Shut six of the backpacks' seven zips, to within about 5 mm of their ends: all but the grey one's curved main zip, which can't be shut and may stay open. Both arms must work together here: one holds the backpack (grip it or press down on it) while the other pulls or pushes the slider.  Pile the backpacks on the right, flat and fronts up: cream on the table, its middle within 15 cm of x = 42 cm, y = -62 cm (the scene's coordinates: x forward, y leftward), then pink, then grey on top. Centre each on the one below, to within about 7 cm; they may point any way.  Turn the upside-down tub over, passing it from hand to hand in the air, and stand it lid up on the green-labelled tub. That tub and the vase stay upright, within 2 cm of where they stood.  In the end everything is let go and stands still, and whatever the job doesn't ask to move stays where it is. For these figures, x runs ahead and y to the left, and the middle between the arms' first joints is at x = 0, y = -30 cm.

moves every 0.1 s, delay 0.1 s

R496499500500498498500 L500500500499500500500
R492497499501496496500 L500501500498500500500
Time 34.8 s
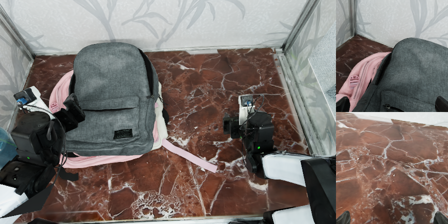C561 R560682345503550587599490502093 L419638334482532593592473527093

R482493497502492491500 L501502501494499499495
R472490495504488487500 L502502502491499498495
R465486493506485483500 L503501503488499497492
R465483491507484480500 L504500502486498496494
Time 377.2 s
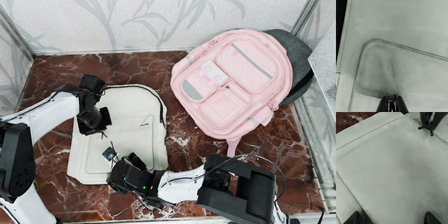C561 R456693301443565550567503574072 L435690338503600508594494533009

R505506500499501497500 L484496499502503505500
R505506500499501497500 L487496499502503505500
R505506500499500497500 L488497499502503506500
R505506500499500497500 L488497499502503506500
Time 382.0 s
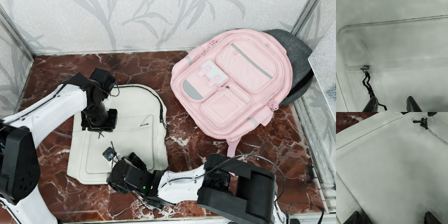C561 R456693301443565550567503574072 L445682334499600497600501495032

R505506499499500497500 L542483514506514498500
R505506499499500497500 L544483512505514498500
R505506499499500497500 L542483513506512497500
R505506499499500497500 L544483513505513497500
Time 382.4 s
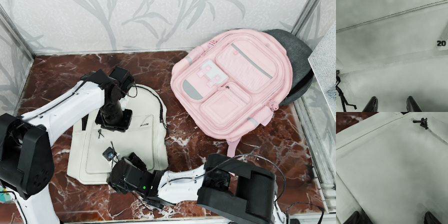C561 R456693301443565550567503574072 L459681334498600496598501479032

R505506499499500497500 L544483512505513497500
R505506499499500497500 L542483512505512496500
R505506499499500497500 L544483511504513496500
R505506499499500497500 L545482509504513496500
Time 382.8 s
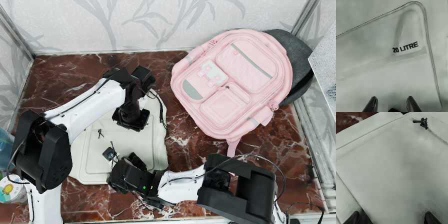C561 R456693301443565550567503574072 L471680334497600495594501465032

R505506499499500497500 L544483510504512496500
R505506499499500497500 L541484507503512495500
R505506499499500497500 L536484507502511496500
R505506499499500497500 L531484508503509495500
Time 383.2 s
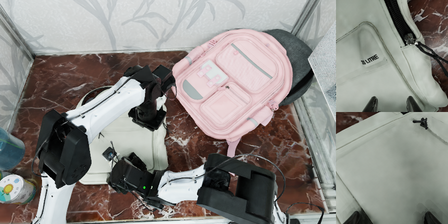C561 R456693301443565550567503574072 L483679335496600494588501453032

R505506499499500497500 L527485507503507495500
R505506499499500497500 L523485505503506495500
R505506499499500497500 L520485507503505495500
R505506499499500497500 L518486508504504495505
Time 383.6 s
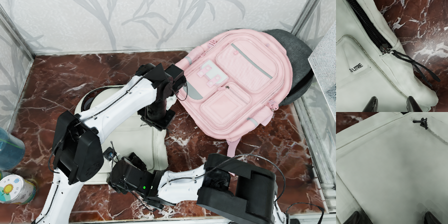C561 R456693301443565550567503574072 L489679335495600493585501447032

R505506499499500497500 L517486508504503495505
R505506499499500497500 L518486508504503495500
R505506499499500497500 L519486509504503494500
R505506499499500497500 L518487508504503494500
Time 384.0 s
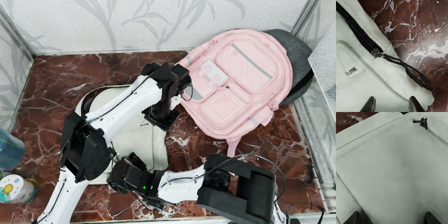C561 R456693301443565550567503574072 L492678335494600492583501444036

R505506499499500497500 L515487507504502494500
R505506499499500497500 L512487508504521494500
R505506499499500497500 L511487509503541493500
R505506499499500497500 L511487509503561492500
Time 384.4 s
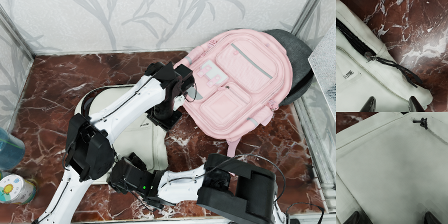C561 R456693301443565550567503574072 L493678334493599491573499432036

R505506499499500497500 L511487510502573492500
R505506499499500497500 L511488510502580492500
R505506499499500497500 L511488510502583492500
R505506499499500497500 L511488510502585491500
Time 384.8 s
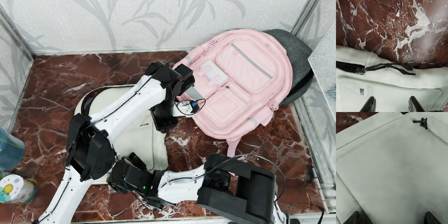C561 R456693301443565550567503574072 L494678333491599492512493401036

R505506499499500497500 L511488510502585491500
R505506499499500497500 L511488510502577492500
R505506499499500497500 L511488510503569492500
R505506499499500497500 L511488510503553492500
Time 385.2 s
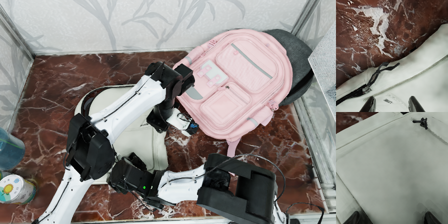C561 R456693301443565550567503574072 L494678332490599493440489420036

R505506499499500497500 L511488509504541493500
R505506499499500497500 L511488509504526493500
R505506499499500497500 L511488509505515493500
R505506499499500497500 L510488510505508493500
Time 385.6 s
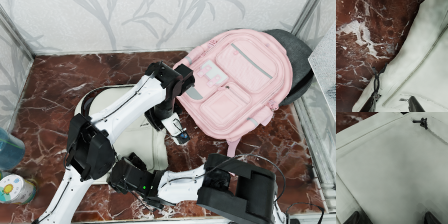C561 R456693301443565550567503574072 L494678331490599494418489444036

R505506499499500497500 L510488510505504493500
R505506499499500497500 L510488510505502494500
R505506499499500497500 L510488509505501494500
R505506499499500497500 L510488509505500494500
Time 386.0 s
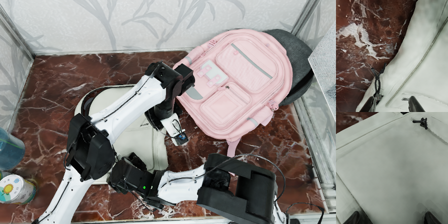C561 R456693301443565550567503574072 L494677332491599495416490447036

R505506499499500497500 L508490507504500495500
R505506499499500497500 L506492505503500496500
R505506499499500497500 L504493503502500497500
R505506499499500497500 L502494501
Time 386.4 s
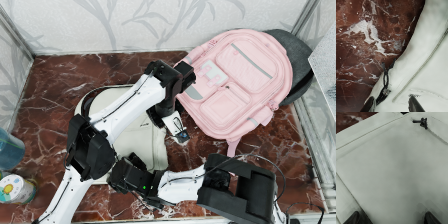C561 R456693301443565550567503574072 L496677334494600499416494447036

R505506499499500497500 L501494500
R505506499499500497500 L500494499
R505506499499500497500 L500494499
R505506499499500497500 L500495499
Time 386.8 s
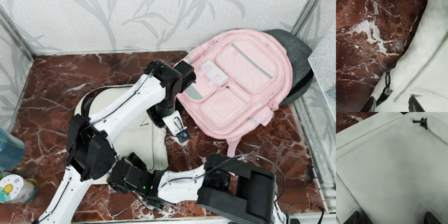C561 R456693301443565550567503574072 L496676334495600499416495447036

R505506499499500497500 L499496499
R505506499499500497500 L499499499
R505506499499500497500 L499502499
R505506499499500497500 L499503499
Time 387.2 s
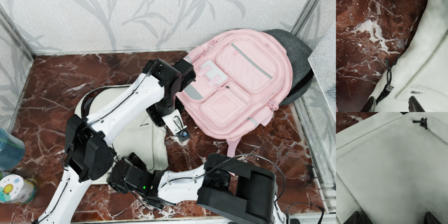C561 R456693301443565550567503574072 L497674334496600500416496447036

R505506499499500497500 L499503499
R505506499499500497500 L499503499
R505506499499500497500 L499503499
R505506499499500497500 L499503499
R505506499499500497500 L499502500
R505506499499500497500
R505506499499500497500
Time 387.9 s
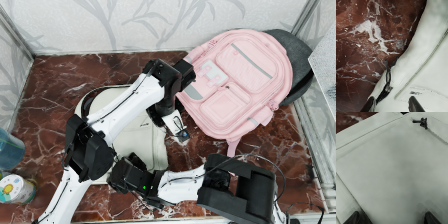C561 R456693301443565550567503574072 L496675334495600500416496447036

R505506499499500497500 L500506501
R505506499499500497500 L501511501
R505506499499500497500 L501517502
R505506499499500497500 L502518504
R505506499499500497500 L503516505
R505506499499500497500 L504514505
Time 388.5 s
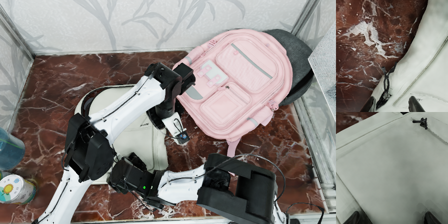C561 R456693301443565550567503574072 L496679334495600499416495447036

R505506499499500497500 L503514504
R505506499499500497500 L502511504
R505506499499500497500 L502512504
R505506499499500497500 L501514503
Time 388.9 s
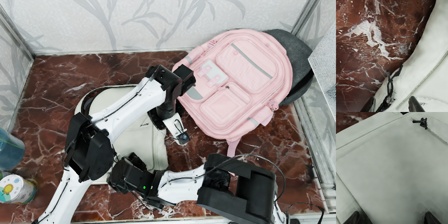C561 R456693301443565550567503574072 L497681334496600500415497447036

R505506499499500497500 L501516502
R505506499499500497500 L500514502
R505506499499500497500 L500512502
R505506499499500497500 L500511501
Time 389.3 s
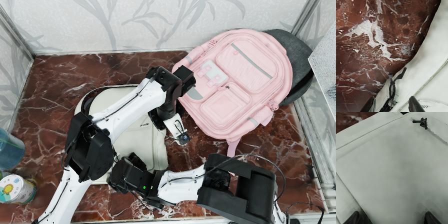C561 R456693301443565550567503574072 L497682335496600500415497447036

R505506499499500497500 L499511501
R505506499499500497500 L499510501
R505506499499500497500 L499510501
R505506499499500497500 L499510500
R505506499499500497500 L499509500
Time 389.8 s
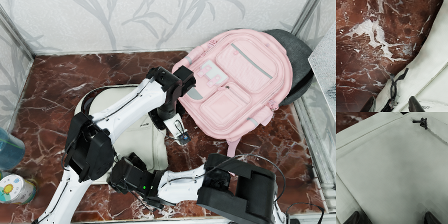C561 R456693301443565550567503574072 L498683335496600500415497447036

R505506499499500497500 L498508500
R505506499499500497500 L499504500
R505506499499500497500
R505506499499500497500
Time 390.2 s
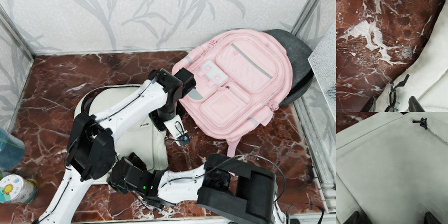C561 R456693301443565550567503574072 L497685335495600499415496447036

R505506499499500497500
R505506499499500497500
R505506499499500497500 L499501501
R505506499499500497500 L499503501
R505506499499500497500 L499506502
R505506499499500497500 L499509502
R505506499499500497500 L499510502
R505506499499500497500 L499510501
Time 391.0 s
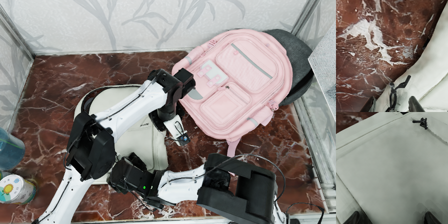C561 R456693301443565550567503574072 L497687335495600499415496447036

R505506499499500497500 L499509502
R505506499499500497500 L499506501
R505506499499500497500 L500504502
R505506499499500497500 L500503501500499500495
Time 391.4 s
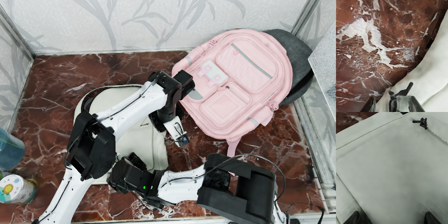C561 R456693301443565550567503574072 L497689335495600499415496447036

R505506499499500497500 L500502501500499500495
R505506499499500497500 L500501500500499500492
R505506499499500497500 L500500501500499500492
R505506499499500497500 L500500501500499500492
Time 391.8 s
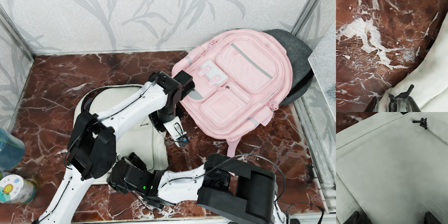C561 R456693301443565550567503574072 L497689335495600499415495447026

R505506499499500497500 L500500501500499500492
R505506499499500497500 L500499500500499500492
R505506499499500497500 L500498500500500499492
R505506499499500497500 L501498501501500499492
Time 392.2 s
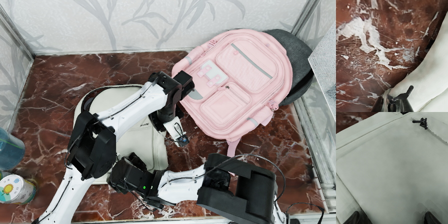C561 R456693301443565550567503574072 L496689335494600498416494447015

R505506499499500497500 L502498501501500499494
R505506499499500497500 L503498501501500499495
R505506499499500497500 L503498501501500499495
R505506499499500497500 L503498501501500499495
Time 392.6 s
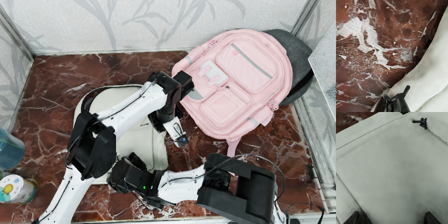C561 R456693301443565550567503574072 L496689335494600498416494447012

R505506499499500497500 L502499501501500499506
R505506499499500497500 L502499501
R505506499499500497500 L502499500
R505506499499500497500 L502499500
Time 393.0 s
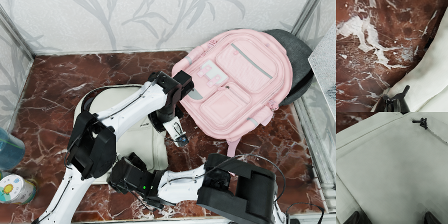C561 R456693301443565550567503574072 L496689335495600499416495447012

R505506499499500497500 L502499500
R505506499499500497500
R505506499499500497500
R505506499499500497500
R505506499499500497500
R505506499499500497500
R505506499499500497500
R505506499499500497500
R505506499499500497500
R505506499499500497500 L500499504500497500500
R505506499499500497500 L501499507500494500500
R505506499499500497500 L502499513500490500500
R505506499499500497500 L504499519501486500500
R505506499499500497500 L503499523501483499500
R504506498499500497500 L501499525502481498500
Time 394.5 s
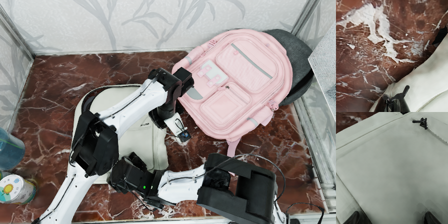C561 R456693301443565550568503574072 L497689340495600499421495438012

R504506498499500497500 L499500528504479496500
R504506498499500497500 L497500530506477495500
R504506497499500497500 L495500533506475493500
R504506497499500497500 L494500535507474493500
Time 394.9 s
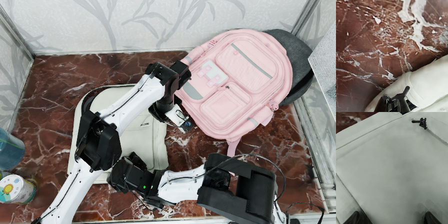C561 R456693302443565550568503573072 L497689348499600502435501424012

R504506497499499497500 L495500528506480495500
R503506496499499497500 L495501525505482495500
R503507495498499497500 L495501521504484496500
R503507495498499497500 L495502521504484496500
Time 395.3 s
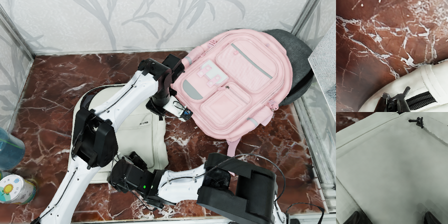C561 R456693302444565551569502573072 L494689355503600507449508414012

R503507495498499497500 L495502519503486497500
R502506495498498497500 L495502517503487497500
R502506495498498497500 L496503515502489498500
R502507495498498497500 L495503515502489498500
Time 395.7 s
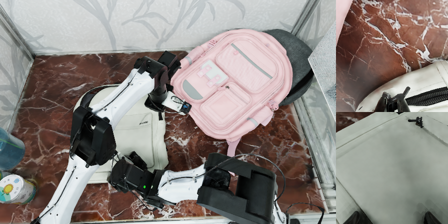C561 R456693302444565551569502573072 L493689359505599510458511410012

R502506495498498497500 L495503514502489498500
R502506495498498497500 L495502514502490498500
R502507495498498497500 L496502511502492499500
R502507495498498497500 L497503509501494499500
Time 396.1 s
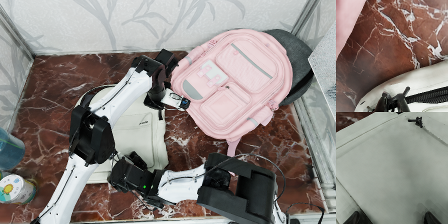C561 R456693302444565551569502573072 L492689361506599512465513407012

R502506495498498497500 L498503507501496500500
R502506495498498497500 L499503506501496500500
R502507495498498497500 L499503505501497500500
R502507495498498497500 L499503505501497500500
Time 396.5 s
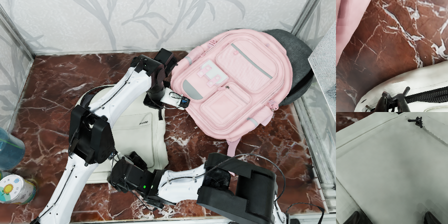C561 R456693302444565551569502573072 L492689362506599512466513407012

R502507495498498497500 L499503505
R502506495498498497500 L499502504
R502507495498498497500 L500501502
R502506494498498497500
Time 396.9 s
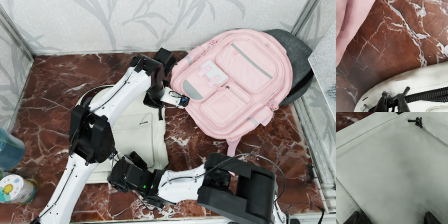C561 R456693302444565551569502573072 L491689363506599513469514406012

R502506494498498497500
R502507495498498497500
R502506494498498497500
R502506494498498497500 L497501504500499498500
R502507494498498497500 L494500507499497496500
R502506495498498497500 L491500512498493492500
R502506494498498497500 L488499517497490488500
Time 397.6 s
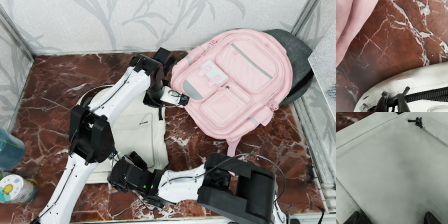C561 R456693302444565551569502573072 L491689364507599513472515405012

R502506494498498497500 L485499520496487487500
R502506495498498497500 L483500521497485487500
R502506495498498497500 L479501522498483490500
R502506494498498497500 L476503523499481493500
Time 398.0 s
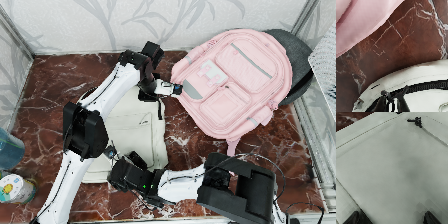C561 R456693302444565552569502573072 L486688370518598512490514402012

R502506494498498497500 L473504522499479496500
R502507494498498497500 L470504522499478497500
R502507494498498497500 L468505521499477498500
R501506493498498497500 L466506519498476498500
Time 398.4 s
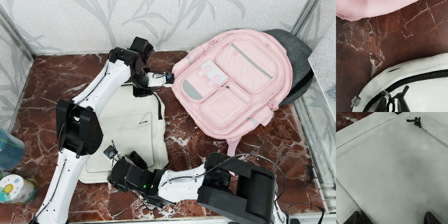C561 R456693303444565552569502572072 L479687377521596516512514402012

R501507493498498497500 L464507517498475500500
R501507493498498497500 L463508515498474502500
R501507493498498497500 L461509512497473504500
R501507492498498497500 L460510509497473505500
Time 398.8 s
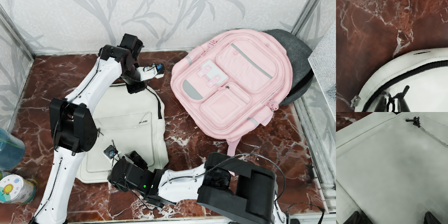C561 R457693303444565552569502572072 L471687382518596520535513407012

R501507492498498498500 L458510507496472505500
R501507492498498498500 L457511504495472505500
R501506492498498498500 L456511501494471504500
R501507492498497497500 L456511498493472503500
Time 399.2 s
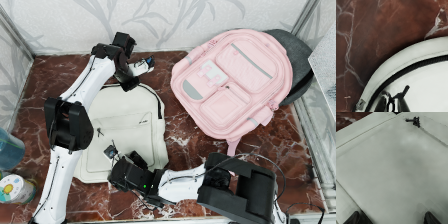C561 R457693303444565552569502572072 L461688385510597522556513418012

R501507492498497497500 L455511495491472502500
R501506492498498498500 L455511492490472500500
R501507492498498497500 L465511491492479500500
R501507492498497497500 L468511489491480500500
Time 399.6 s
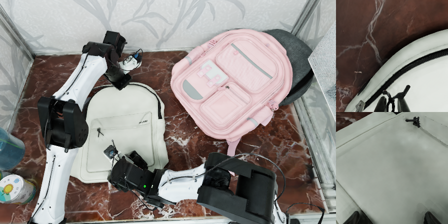C561 R457693303444565552569502572072 L451688386506598520574509434012

R501507492498497497500 L470510488491482501500
R501507492498497497500 L471510487491483500500
R501507492498497498500 L477510488492486500500
R501506492498497498500 L480510487492488500500
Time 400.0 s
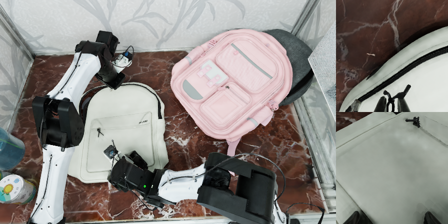C561 R457693303444565552569502572072 L445688385504598518583507445012

R501506492498497497500 L481509487492489500500
R501507492498497497500 L482509487492489500500
R501507492498497497500 L482509486492489499500
R500507492498497497500 L483509486492490499500
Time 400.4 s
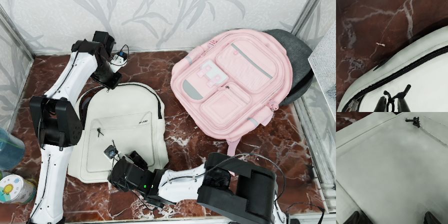C561 R457693303444564552569502572072 L441688384502599516587506451012

R501507492498497497500 L483509486492490499500
R500506492498497497500 L485509487492491499500
R501507492498497497500 L488508488493493499500
R501507492498497497500 L491508489494495500500
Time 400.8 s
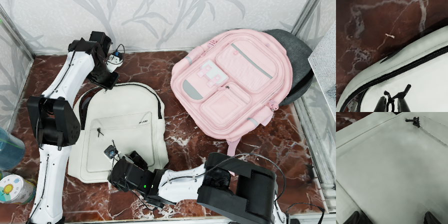C561 R457693303444564552569502572072 L439688383501599513590504457012

R501506492498497497500 L493508490495497500500
R501506492498497497500 L494508490495498500500
R501507492498497497500 L494508490495498500500
R501507492498497497500 L495508491495498499500
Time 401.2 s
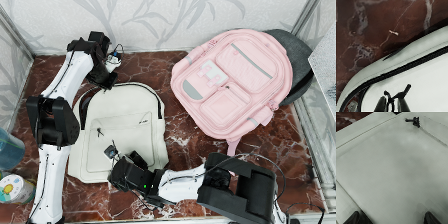C561 R457693303444564552569502572072 L438688383501599513591504459012

R501507492498497497500 L497508491495499500500
R501507492498497497500 L498508492495500500500
R501507492498497497500 L498508492496500500500
R500507492498497497500 L498507492496500500500
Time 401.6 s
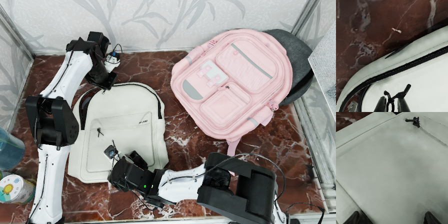C561 R457693303444564552569502572072 L437689383501599512592504460012

R501507492498497497500 L499507492496500500500
R501507492498497497500 L499507493496501500500
R500506492498497497500 L500507493496501500500
R501507492498497497500 L500507493496501500500
R501507492498497497500 L500507494497501500500
R500506492498497497500 L500507494497501499500
R500507492498497497500 L500506494497501499500
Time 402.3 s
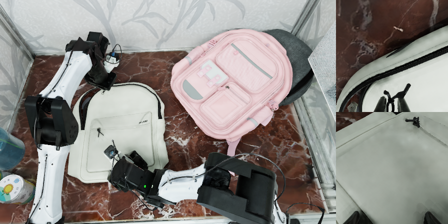C561 R457693303444564552569502572072 L436689382501599512592504461012

R500506492498497497500 L502505495497501499500
R501507492498497497500 L504503496
R500506492498497497500 L504503496
R501507492498497497500 L504503496
R501507492498497497500 L504503496
R501507492498497497500 L504503496
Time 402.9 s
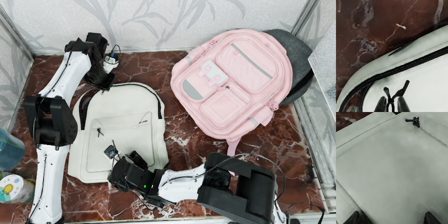C561 R457693303444564552569502572072 L436689382501599511592503461012

R500506492498497497500 L503503496
R501507492498497497500 L502503496
R501507492498497497500 L501503497
R501507492498497497500 L501503496
R500507492498497497500 L501503497
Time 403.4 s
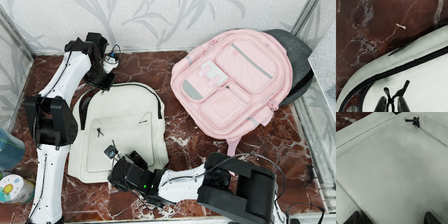C561 R457693303444564552569502572072 L436689382502599511592503461012

R500506492498497497500 L501503497
R501506492498497497500 L501503497
R501507492498497497500 L501503497
R500507492498497497500 L501503497
